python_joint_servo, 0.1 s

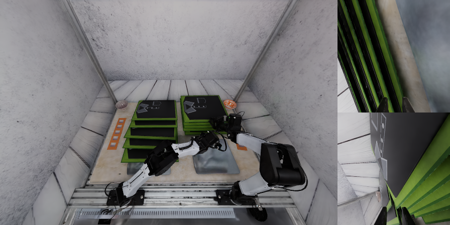R joints -2 93 47 16 -30 78, 443 -239 137, 77 46 -44, -40 -18 -90, 21. L joints -63 139 104 -10 -29 65, 360 -196 49, 73 -31 -61, -54 27 -79, 15. Camera -59 61 801, 66 0 -75, 0 -100 -1
right.servo_j([-0.039, 1.627, 0.818, 0.277, -0.523, 1.357])
right.gripper.move(0.021)
left.servo_j([-1.094, 2.422, 1.815, -0.174, -0.509, 1.139])
left.gripper.move(0.015)

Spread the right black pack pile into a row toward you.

right.gripper.move(0.022)
left.servo_j([-1.077, 2.442, 1.835, -0.161, -0.494, 1.153])
left.gripper.move(0.016)
